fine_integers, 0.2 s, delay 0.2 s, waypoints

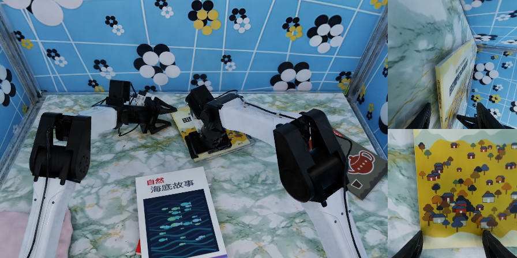R 458 -30 25, 30 11 -95, 35 -94 1, 73. L 591 79 35, 31 -87 -39, 15 -35 92, 58. Camera -101 12 716, 68 -1 -73, -1 -100 0
45759,-2961,2499,-30027,-5457,-4848,7275,59129,7897,3494,19386,3620,2111,5798

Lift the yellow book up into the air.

44216,-4006,142,-30251,-5152,-3343,6990,58915,7903,2992,19410,3679,1964,5918
